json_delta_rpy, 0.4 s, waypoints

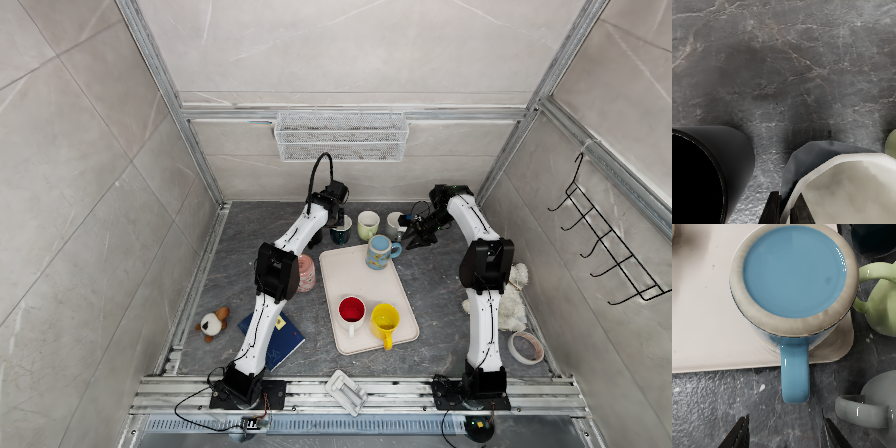R 447 -187 116, -9 59 -80, 99 13 -1, 42. L 544 87 107, 48 -1 -88, 0 -100 1, 8. Camera -116 68 891, 64 0 -77, 0 -100 0

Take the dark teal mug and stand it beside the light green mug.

{"right": {"position": {"x": 3.6, "y": 17.7, "z": -16.5}, "rotation": {"roll": 0.3, "pitch": -1.3, "yaw": 0.2}, "grip": 0.45}, "left": {"position": {"x": 0.6, "y": -1.5, "z": 0.2}, "rotation": {"roll": -0.9, "pitch": -1.7, "yaw": 0.1}, "grip": 0.00}}
